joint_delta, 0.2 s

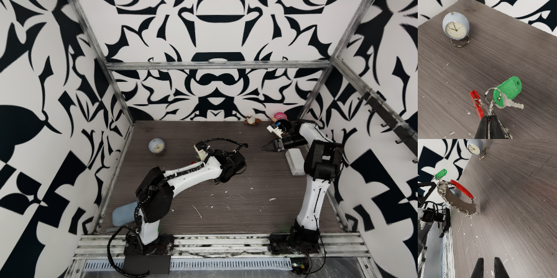R joints -10 133 109 -92 -64 -61, 408 -230 151, -1 92 -40, 56 -32 -76, 12. L joints -56 109 90 -71 -54 -93, 309 89 191, 66 47 -59, 59 -81 2, 1. Camera -116 62 885, 62 -1 -78, -1 -100 1

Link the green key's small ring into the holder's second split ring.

R500500500500500500499 L502504490504508504499
